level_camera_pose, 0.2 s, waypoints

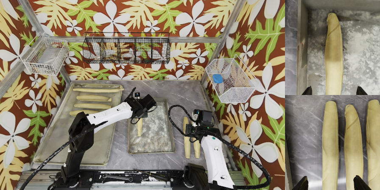R 287 762 349, 6 89 45, 99 0 -13, 54. L -23 758 467, -2 86 50, 100 -2 7, 56. Camera 881, 0 78 63, 100 0 0
R572691337506589545599500487054 L494689367498586550600498507056

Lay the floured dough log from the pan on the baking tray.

R571690337504589545599500490053 L494692366496588548600501505056
